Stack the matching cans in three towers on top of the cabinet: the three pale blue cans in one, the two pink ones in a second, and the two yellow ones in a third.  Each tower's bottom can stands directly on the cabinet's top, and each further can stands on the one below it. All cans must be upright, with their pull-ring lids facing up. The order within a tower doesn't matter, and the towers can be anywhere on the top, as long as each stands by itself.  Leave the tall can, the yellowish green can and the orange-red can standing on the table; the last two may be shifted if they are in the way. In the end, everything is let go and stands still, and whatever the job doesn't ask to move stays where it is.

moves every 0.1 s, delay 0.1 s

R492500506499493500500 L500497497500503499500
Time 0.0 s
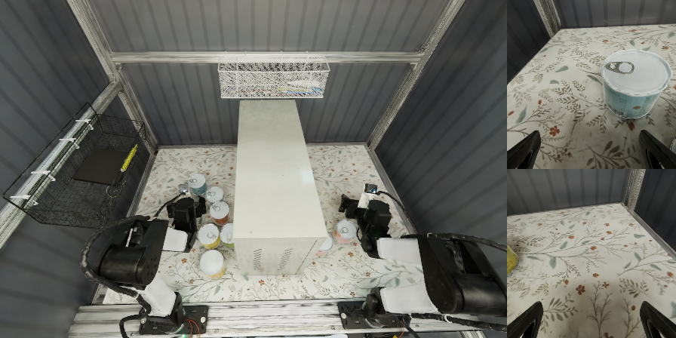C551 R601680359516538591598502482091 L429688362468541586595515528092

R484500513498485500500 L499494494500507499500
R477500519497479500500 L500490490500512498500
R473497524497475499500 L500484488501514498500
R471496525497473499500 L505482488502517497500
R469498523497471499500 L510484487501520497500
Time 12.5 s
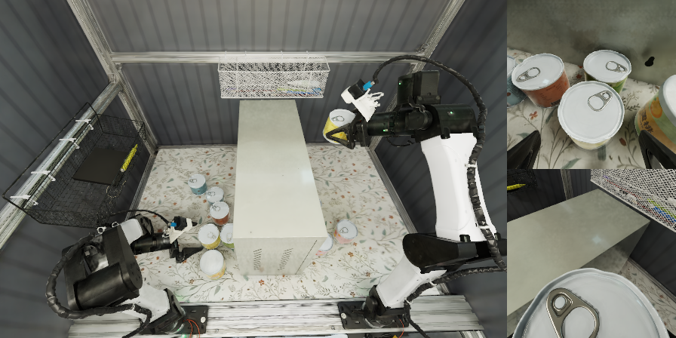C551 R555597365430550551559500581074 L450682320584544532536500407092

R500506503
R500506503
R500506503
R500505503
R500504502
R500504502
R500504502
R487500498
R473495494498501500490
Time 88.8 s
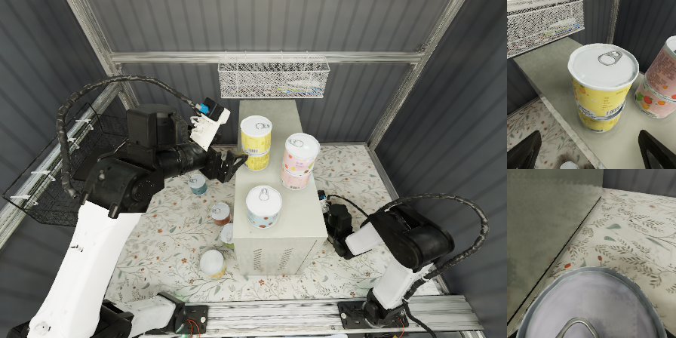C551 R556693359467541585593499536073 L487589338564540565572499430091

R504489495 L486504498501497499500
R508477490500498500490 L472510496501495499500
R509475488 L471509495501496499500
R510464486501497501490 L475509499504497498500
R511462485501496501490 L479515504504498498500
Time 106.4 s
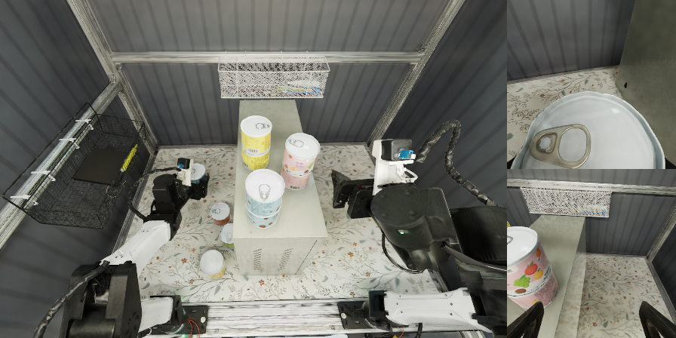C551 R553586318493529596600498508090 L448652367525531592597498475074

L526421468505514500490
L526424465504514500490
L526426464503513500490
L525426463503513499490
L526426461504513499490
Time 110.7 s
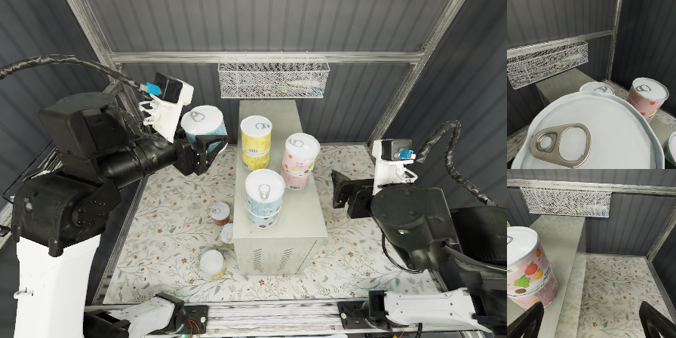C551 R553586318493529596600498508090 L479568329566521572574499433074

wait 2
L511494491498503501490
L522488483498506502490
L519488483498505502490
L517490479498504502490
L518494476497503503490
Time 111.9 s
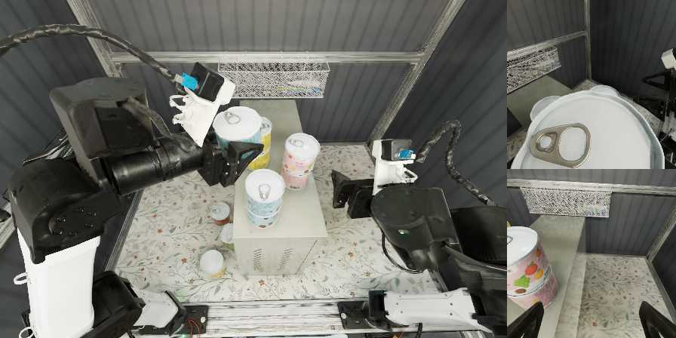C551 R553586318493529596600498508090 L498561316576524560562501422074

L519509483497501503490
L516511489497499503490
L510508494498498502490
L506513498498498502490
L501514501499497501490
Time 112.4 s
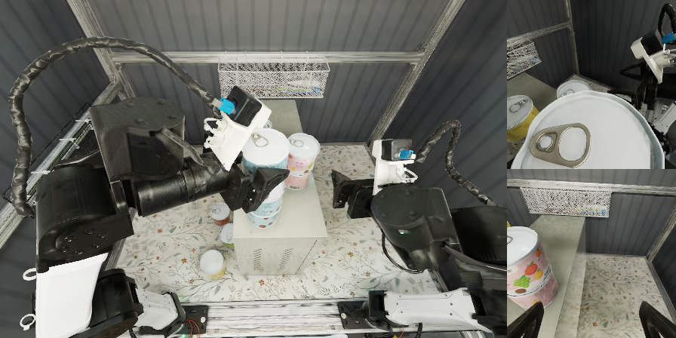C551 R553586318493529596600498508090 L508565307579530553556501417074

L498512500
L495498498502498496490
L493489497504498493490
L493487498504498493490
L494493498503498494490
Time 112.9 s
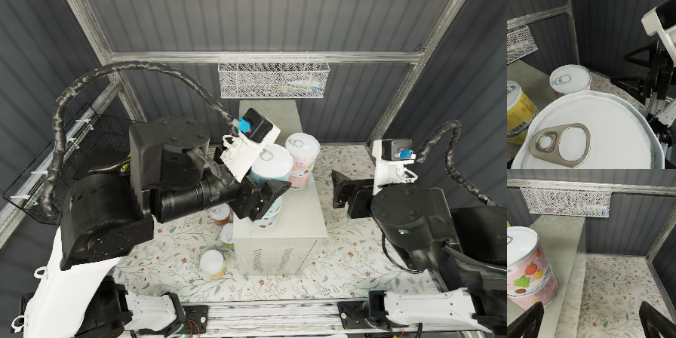C551 R553586318493529596600498508090 L509574308577535554557501418074

L496495499502499495490
L496497499502499495490
L496498499502499496490
L496498499501499497490
L496498499
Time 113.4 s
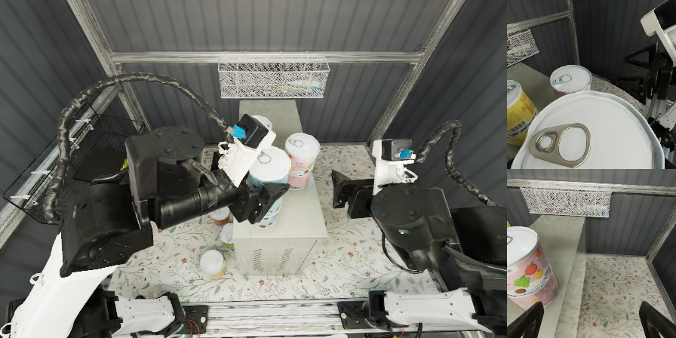C551 R553586318493529596600498508090 L508574308578531554557501418074

L496498499
L496498499
L496498499
L496498499
L497498499
L497498499
L497499499
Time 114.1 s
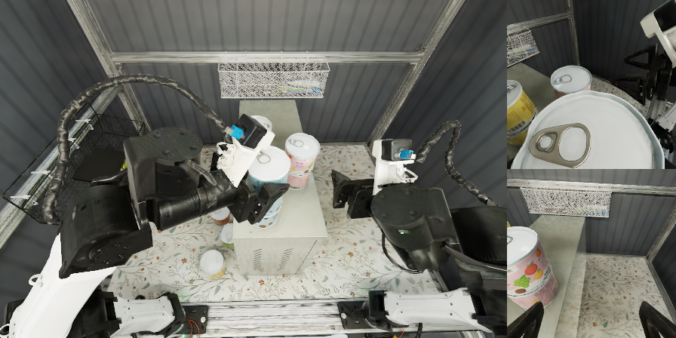C551 R553586318493529596600498508090 L508574307578531555558500418074

L498499499
hold
hold
hold
hold
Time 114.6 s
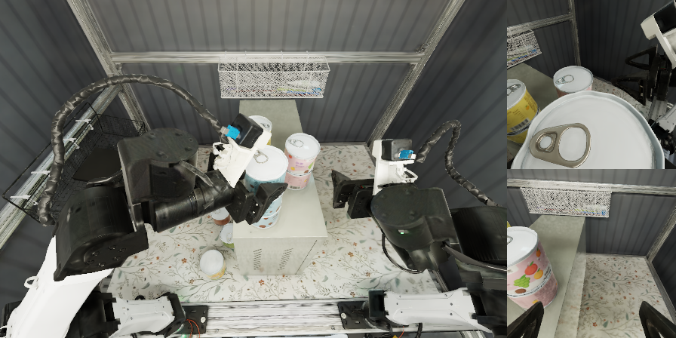C551 R553586318493529596600498508090 L507574307577530555558500419074

hold
L501501500500500500518
L501501500500500500518
L501501501500500500517
L500504501
L501507501499500503500
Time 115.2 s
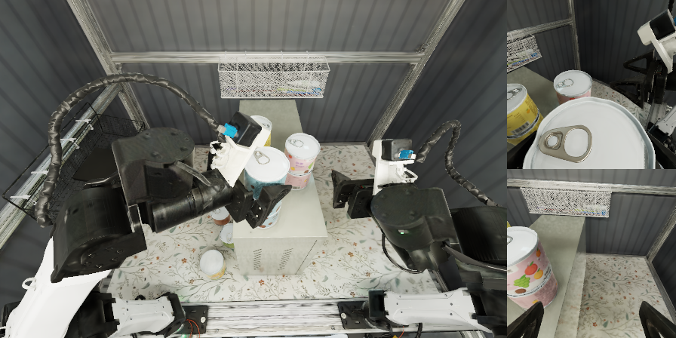C551 R553586318493529596600498508090 L507572307578528556558500418091

L501508501498500503500
L501508501498500503500
L492506495498500503500
L483504488
L472499480
L462492473
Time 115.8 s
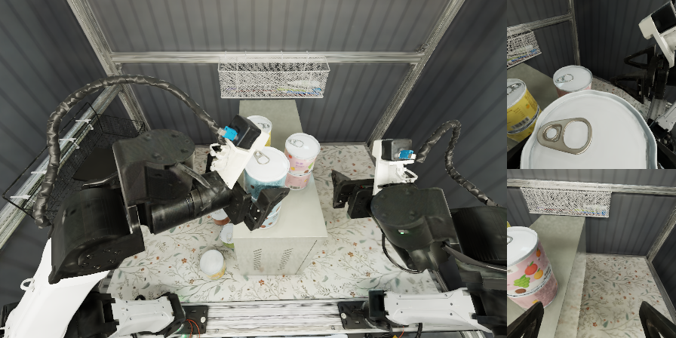C551 R553586318493529596600498508090 L506573306578531555558500418091

L466491476
L466491477
L470496479
L473499481
L481501487
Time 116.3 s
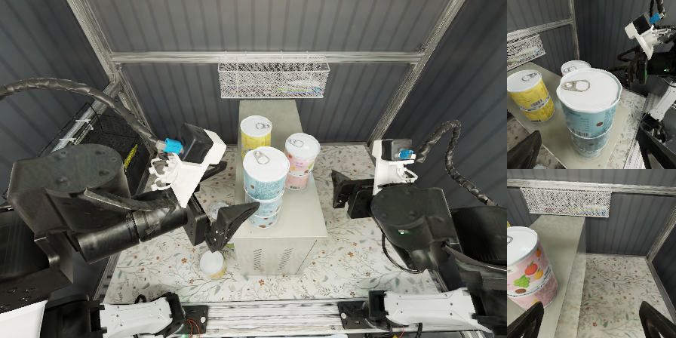C551 R553586318493529596600498508090 L493568296579528555557500418091

L482503490
L484504491
L484503491
L485501492
L486501493
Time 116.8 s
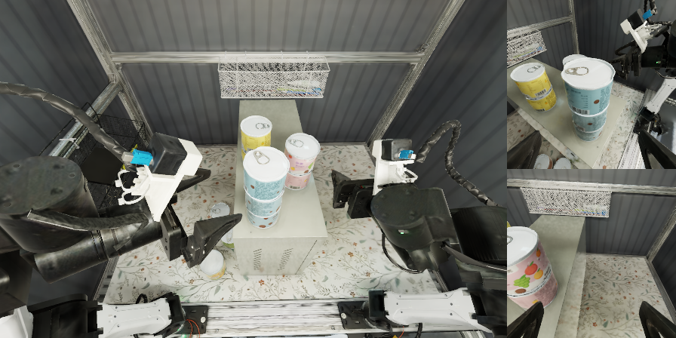C551 R553586318493529596600498508090 L487568291578529555557500418091

L489504495
L491507497
L493510498
L497512500
L500509501
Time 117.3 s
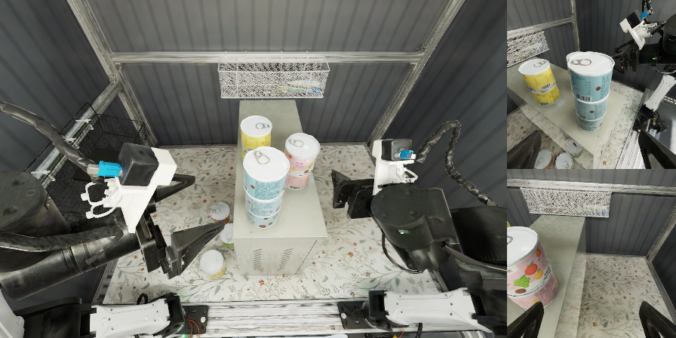C551 R553586318493529596600498508090 L482570289578529555558500418091

L501503501
L502499501
L502498502
L502498502
L502498501
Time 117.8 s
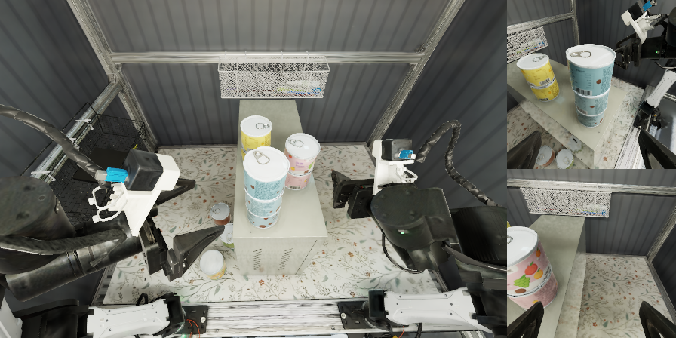C551 R553586318493529596600498508090 L482571289578530555558501418091

L502498500
hold
hold
hold
hold
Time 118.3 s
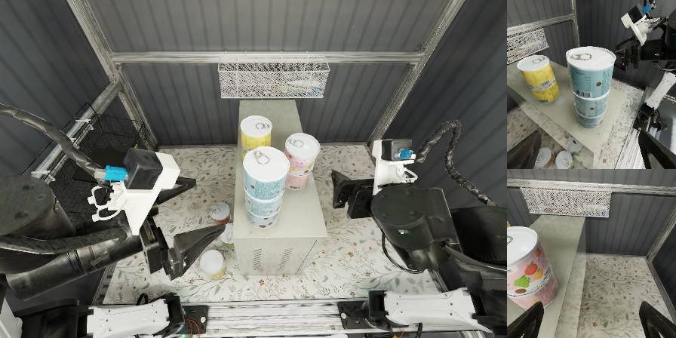C551 R553586318493529596600498508090 L482570289578529555558500418091

hold
hold
hold
hold
hold
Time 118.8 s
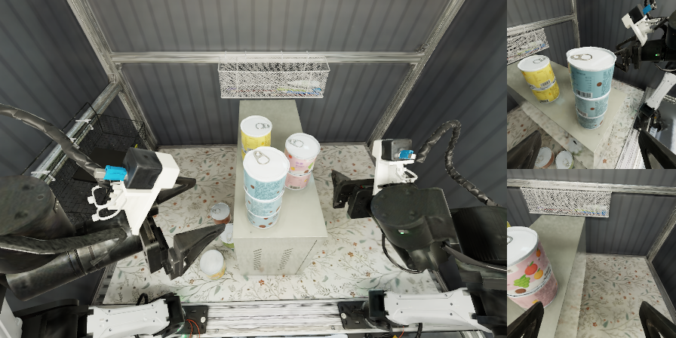C551 R553586318493529596600498508090 L482570289578529556558500419091

hold
hold
hold
hold
hold
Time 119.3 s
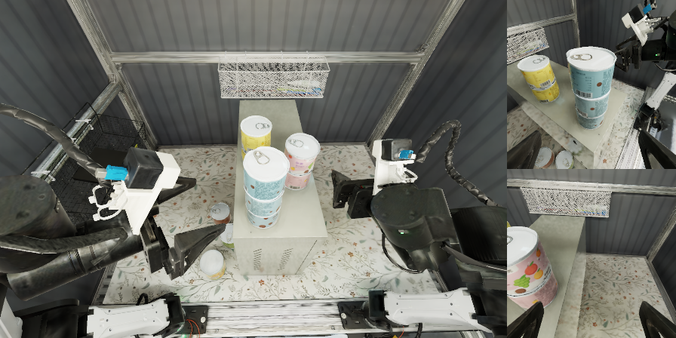C551 R553586318493529596600498508090 L482570289578529555558500419091

done
